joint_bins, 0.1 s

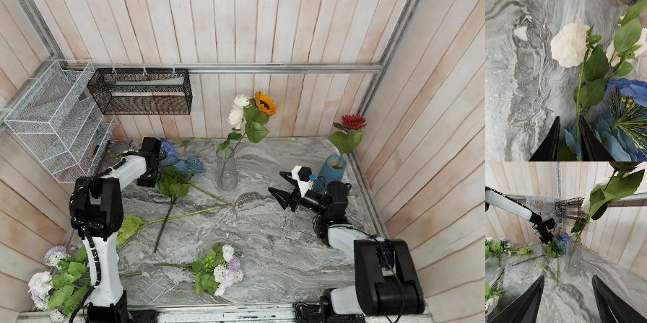R joints 1 82 28 53 -55 0, 345 -168 226, 58 82 -1, 82 -58 -1, 70. L joints -5 126 95 -39 -21 -91, 500 321 48, 35 34 -87, 94 -7 35, 25. Camera -117 -42 901, 63 -2 -77, -3 -100 0

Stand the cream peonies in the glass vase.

128 128 128 128 128 128 192 129 130 128 131 129 129 66
